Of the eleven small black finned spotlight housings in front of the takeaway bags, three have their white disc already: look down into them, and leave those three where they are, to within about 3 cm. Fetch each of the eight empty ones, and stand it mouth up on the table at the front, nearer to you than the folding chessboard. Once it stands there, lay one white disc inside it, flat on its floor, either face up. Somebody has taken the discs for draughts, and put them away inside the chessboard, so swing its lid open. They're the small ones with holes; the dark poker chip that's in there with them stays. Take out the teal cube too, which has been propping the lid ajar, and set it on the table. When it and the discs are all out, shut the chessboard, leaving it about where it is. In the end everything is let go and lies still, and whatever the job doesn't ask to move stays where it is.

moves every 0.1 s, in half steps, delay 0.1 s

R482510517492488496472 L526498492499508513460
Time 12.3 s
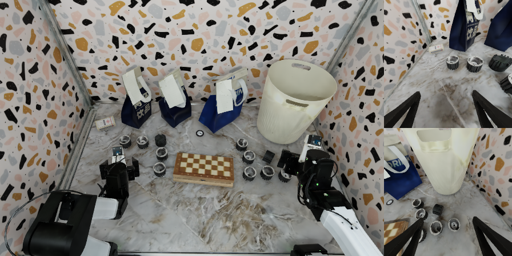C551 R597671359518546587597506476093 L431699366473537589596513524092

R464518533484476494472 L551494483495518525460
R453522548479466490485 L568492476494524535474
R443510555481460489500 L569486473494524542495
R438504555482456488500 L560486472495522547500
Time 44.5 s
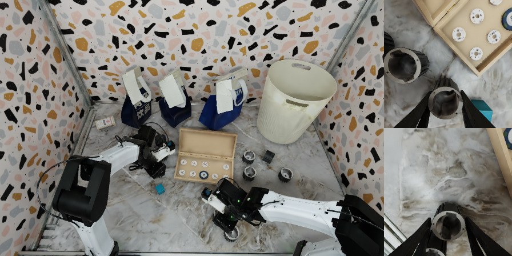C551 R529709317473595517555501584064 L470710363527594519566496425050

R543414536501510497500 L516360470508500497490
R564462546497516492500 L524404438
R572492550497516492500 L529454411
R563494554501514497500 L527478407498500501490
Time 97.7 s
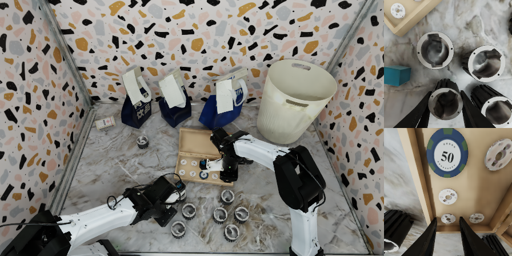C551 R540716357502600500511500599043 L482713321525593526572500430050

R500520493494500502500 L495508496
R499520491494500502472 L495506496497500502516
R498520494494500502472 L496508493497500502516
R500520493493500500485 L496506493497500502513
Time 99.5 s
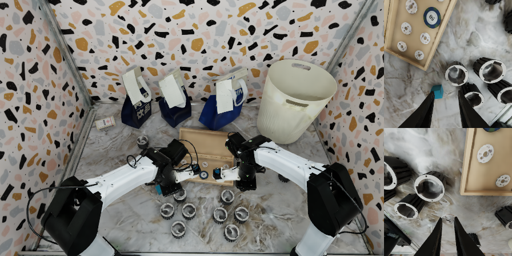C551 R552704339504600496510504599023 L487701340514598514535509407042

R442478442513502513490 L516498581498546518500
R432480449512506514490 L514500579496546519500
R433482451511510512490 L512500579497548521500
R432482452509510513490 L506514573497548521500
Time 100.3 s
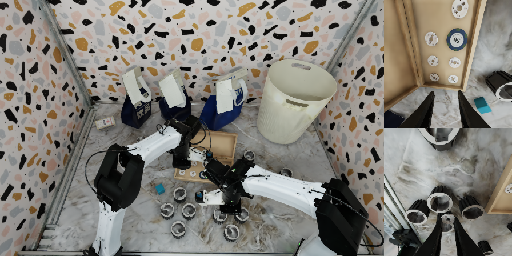C551 R535703320501600500505500600023 L495705365505599510495510401042

R469500487507508510490 L490534514499508506500
R471502488507506510490 L494536516501504504500
R475498495507506510490 L493530514
R483498499506506508490 L494528506
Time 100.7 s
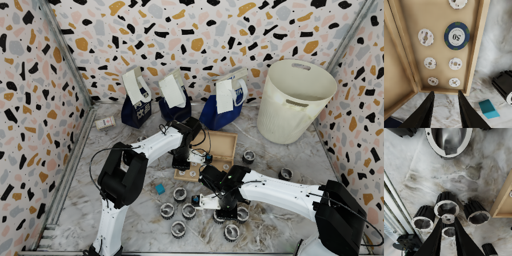C551 R532705317499600501507499600023 L495709366503600509491509401042

R488494503504506507490 L492528498496502505500
R490494507504506507490 L492528496494502506500
R492492506504504507490 L493528493494502506500
R492494506504504507490 L493530490494502506500
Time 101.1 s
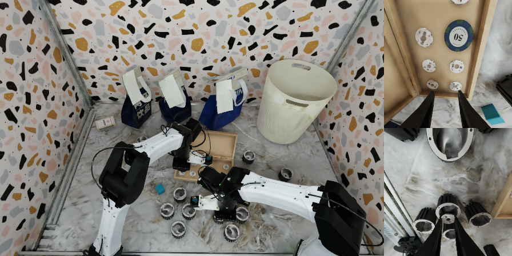C551 R531705317499600502508498600023 L495712366503600508490508401042

R493494504504502507490 L493524490496502505500
R493492504503502505490 L494520494496502505500
R495492503 L493516497
R495490503 L493512497
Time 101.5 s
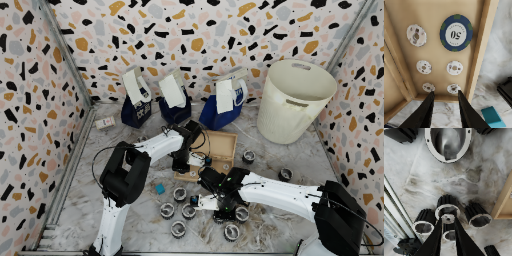C551 R531706317498600502509498600023 L494713366502600507490507401042

R497490502 L493510497
R497490502 L493510497
R497492502 L496510498
R498496501 L497508499
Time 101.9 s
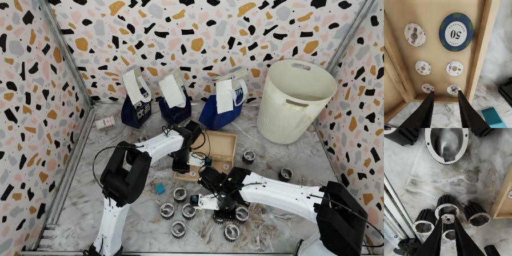C551 R530705317497600503510497599023 L494714366502600507490507401042

hold
hold
hold
L500496500
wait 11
L501496502
hold
L501496502
R501506497497500499490 L499498488496500501500
R501514494495500496490 L496500476489498502500
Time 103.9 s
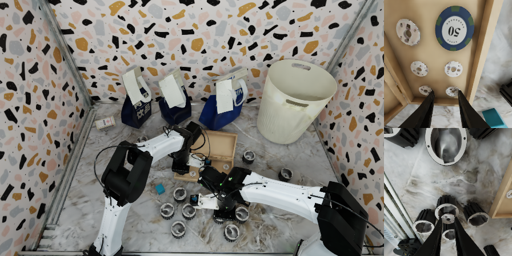C551 R530704317496600503510497599023 L493715365500600506489506401042

R501520494494500494490 L494500477489498502500
R501526494494500494490 L496500483493498500500
R502524496494500494490 L501506490494498499500
R502520496494500494490 L503514493494498499500
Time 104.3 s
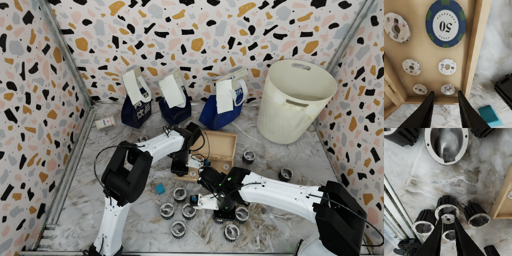C551 R530705317497600503510498599023 L492715363498600503489503401042

R504516495495500496490 L502522492493498500500
R502516496495500496490 L501528490491498501500
R502514496 L501528490491498501500
R502514496 L501526490491498501500
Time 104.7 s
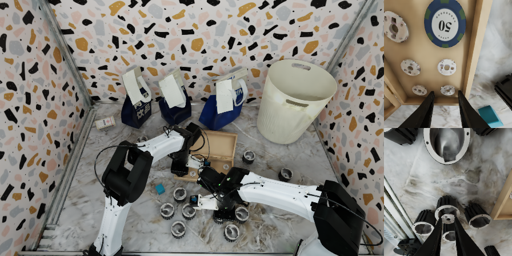C551 R530706317498600502510498600023 L492716363498600502489502401042

R502512496 L502520492493498500500
R502508496 L502520492493498500500
R501504497 L502520492493498500500
R501504497 L502520492493498500500
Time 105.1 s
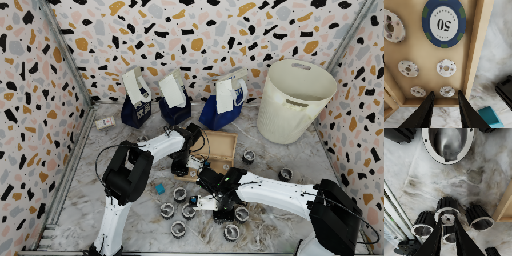C551 R530707317499600501510499600023 L492716363498600502489501401042

R502502499499500498514 L502518492494498499473
R502502499500500500511 L502518492494498499473
R502502499500500500508 L501518494497498499485
L499518496497498499492
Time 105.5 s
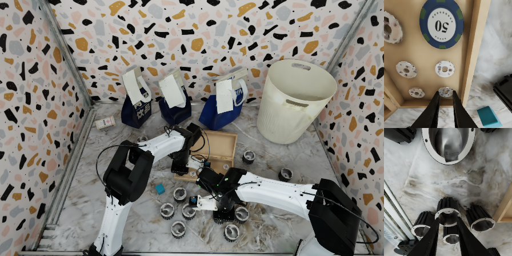C551 R530707317499600501510499600034 L492717363498600500489500401024

L499518496497498499492
L498518494496498501492
R518478512 L499474496
R533458528 L499430496497498499490
R550458543 L490406492
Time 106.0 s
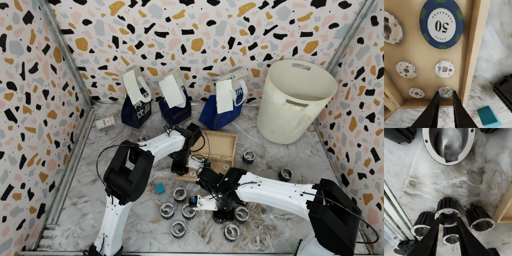C551 R531707317499600500510500600034 L492716363498600499489499401024

R557462556501502502500 L476390485502498496490
R544472541 L471406478
R544482538 L453422469505500497490
R548484543501492502500 L438444462505500497490
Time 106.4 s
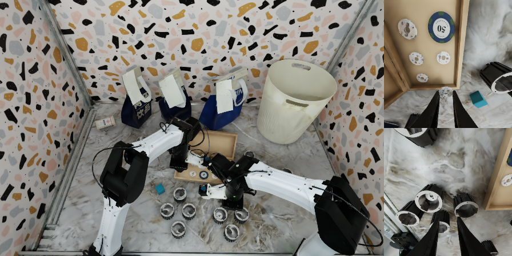C551 R539704325499600500513500599034 L491706361498600498490498400024

R557484553502494503500 L430464446
R562486560504494502500 L436470447508502494490
R549486563504492502500 L466470441512504492490
R538488568504490502500 L493470435513506491490
